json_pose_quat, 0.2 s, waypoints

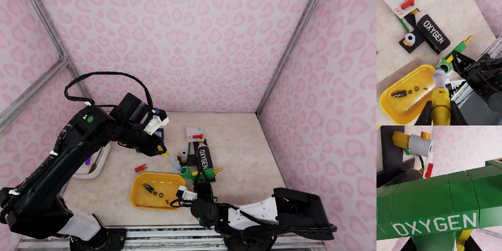R 209 -117 150, 100 1 -9, 9 29 95, 45. L 215 45 342, 17 -55 -82, -60 -71 35, 22. Camera -105 -28 828, 66 -4 -75, -2 -100 3
{"right": {"position": [0.209, -0.117, 0.150], "rotation": [0.538, 0.439, 0.596, 0.405], "gripper": 0.045}, "left": {"position": [0.215, 0.045, 0.342], "rotation": [0.249, 0.909, -0.284, 0.174], "gripper": 0.022}}

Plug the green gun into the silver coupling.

{"right": {"position": [0.209, -0.117, 0.147], "rotation": [0.538, 0.430, 0.605, 0.399], "gripper": 0.000}, "left": {"position": [0.216, 0.045, 0.340], "rotation": [0.248, 0.910, -0.284, 0.171], "gripper": 0.000}}
